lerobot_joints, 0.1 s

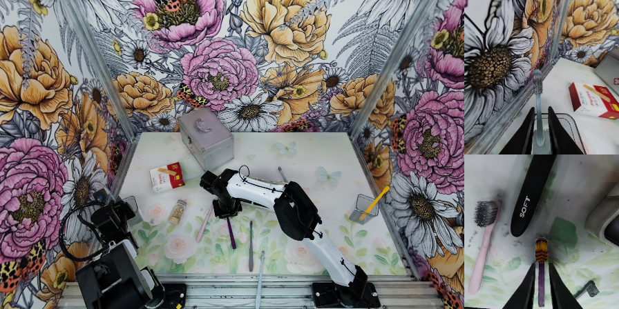R joints 54 141 117 -67 -1 40, 277 73 14, -2 -1 -100, 22 -98 1, 21. L joints 37 69 11 40 11 -3, 285 476 125, 86 41 -30, 46 -88 11, 20. Camera -140 55 883, 65 0 -76, 0 -100 0
{"right_j1.pos": 53.8, "right_j2.pos": 140.9, "right_j3.pos": 117.1, "right_j4.pos": -67.4, "right_j5.pos": -1.3, "right_j6.pos": 40.3, "right_grip.pos": 23, "left_j1.pos": 36.8, "left_j2.pos": 68.6, "left_j3.pos": 10.6, "left_j4.pos": 39.7, "left_j5.pos": 10.5, "left_j6.pos": -2.5, "left_grip.pos": 22}

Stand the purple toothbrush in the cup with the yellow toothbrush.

{"right_j1.pos": 53.8, "right_j2.pos": 140.9, "right_j3.pos": 117.1, "right_j4.pos": -67.3, "right_j5.pos": -1.3, "right_j6.pos": 40.3, "right_grip.pos": 0, "left_j1.pos": 37.8, "left_j2.pos": 59.4, "left_j3.pos": 9.7, "left_j4.pos": 31.0, "left_j5.pos": 11.5, "left_j6.pos": -2.1, "left_grip.pos": 23}
